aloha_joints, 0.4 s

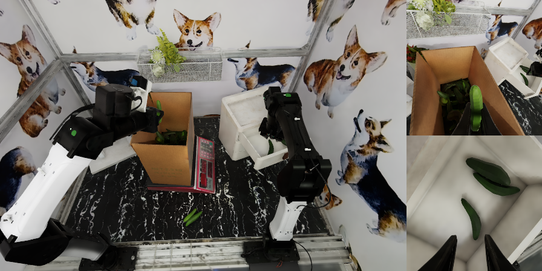R joints -3 106 114 -86 13 29, 378 -356 239, 18 -24 -95, -54 -83 10, 40. L joints -37 84 111 -55 -7 -16, 327 81 443, 78 -42 -47, -39 -91 18, 13. Camera -122 -47 854, 65 -2 -76, -4 -100 -1
[-0.640, 1.462, 1.929, -0.956, -0.128, -0.274, 0.14, -0.057, 1.855, 1.990, -1.505, 0.225, 0.508, 0.42]

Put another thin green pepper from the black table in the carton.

[-0.662, 1.442, 1.923, -0.994, -0.118, -0.239, 0.42, -0.018, 1.951, 2.035, -1.631, 0.327, 0.616, 0.43]
